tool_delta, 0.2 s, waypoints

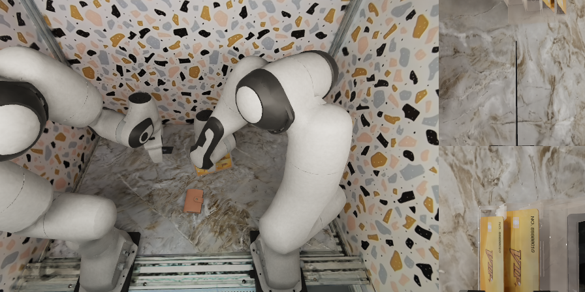R -45 773 577, -2 100 6, -29 -7 95, 29. L -251 688 563, -2 100 7, 29 8 -95, 1. Camera 868, 2 76 65, 100 -2 0

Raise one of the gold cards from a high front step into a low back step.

R501504515498500500502 L501499503499500500499
